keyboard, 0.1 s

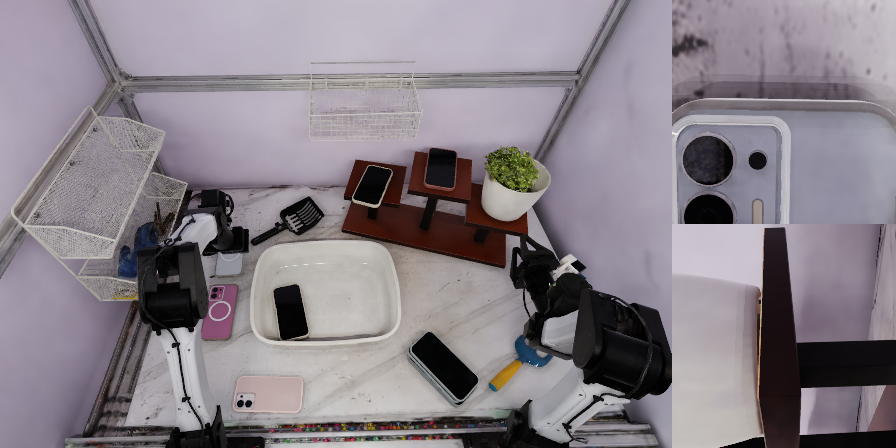R 445 727 528, -7 2 100, -2 100 -2, 42. L -301 856 617, -3 93 35, 100 0 9, 75. Camera 878, 0 77 64, 100 0 0

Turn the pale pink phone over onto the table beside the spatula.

R> x1 L> x12
